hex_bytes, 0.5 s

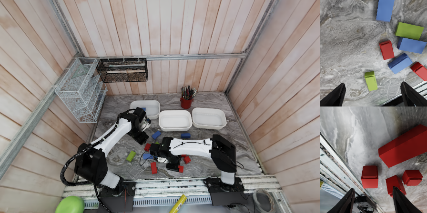R 78 832 229, 25 97 -6, 24 0 97, 59. L -147 770 369, 5 100 6, 78 -1 -62, 82. Camera 897, -2 78 63, 100 2 0

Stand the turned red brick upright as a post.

7FB7F98068087F97F06348008008007F58087FA1F5
